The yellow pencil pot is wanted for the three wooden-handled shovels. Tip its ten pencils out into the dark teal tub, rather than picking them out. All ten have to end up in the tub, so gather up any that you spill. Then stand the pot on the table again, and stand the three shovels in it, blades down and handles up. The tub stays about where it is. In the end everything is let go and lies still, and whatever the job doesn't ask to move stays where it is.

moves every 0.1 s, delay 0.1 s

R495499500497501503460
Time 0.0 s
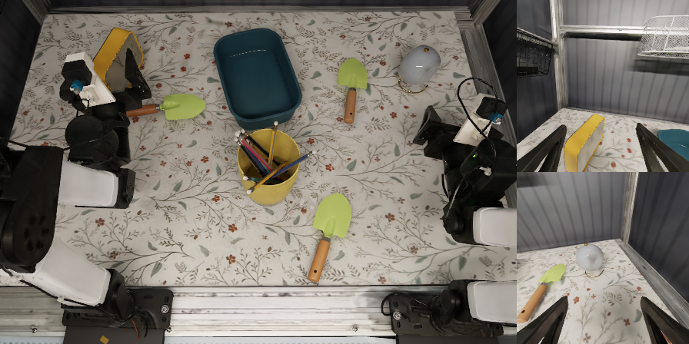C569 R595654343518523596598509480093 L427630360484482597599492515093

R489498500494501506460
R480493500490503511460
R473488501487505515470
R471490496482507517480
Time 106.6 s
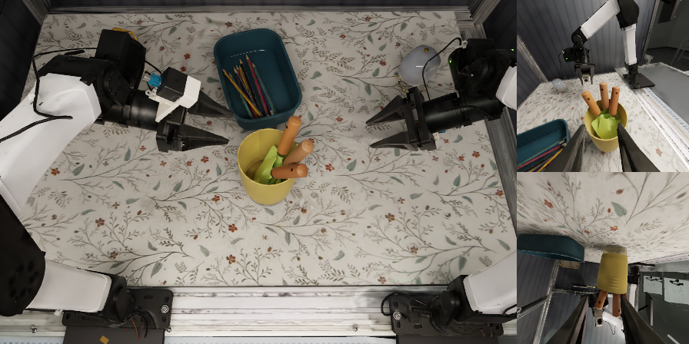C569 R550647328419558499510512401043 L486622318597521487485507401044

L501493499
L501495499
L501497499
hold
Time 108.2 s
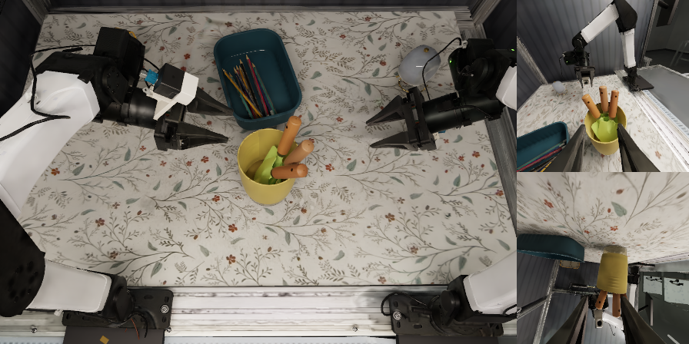C569 R550647328419558499510512401043 L486620318597519487485507401044

done
